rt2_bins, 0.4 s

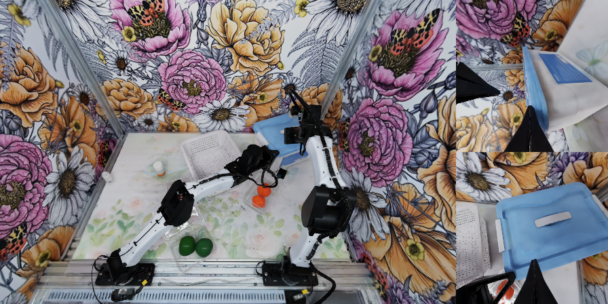R 487 -341 258, 69 8 -72, 11 -99 0, 0. L 447 -292 188, 59 -79 -16, -10 13 -99, 0. Camera -123 -68 867, 64 -1 -76, 0 -100 1

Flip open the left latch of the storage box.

0 159 162 119 127 139 127 255 128 128 122 128 128 128 255
